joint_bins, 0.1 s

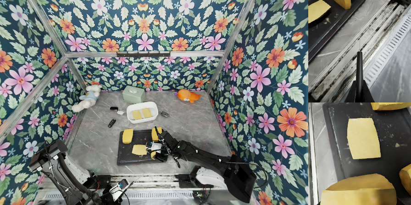R joints 49 66 31 -21 -17 -24, 146 -64 72, 13 59 -80, 98 -21 0, 64. L joints -136 68 38 -55 -41 -82, -52 100 91, 41 -52 -75, -79 -61 -1, 9. Camera -112 -63 889, 63 0 -78, -1 -100 -1

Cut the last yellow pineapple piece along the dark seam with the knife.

128 128 128 128 128 128 167 129 126 127 133 129 137 1
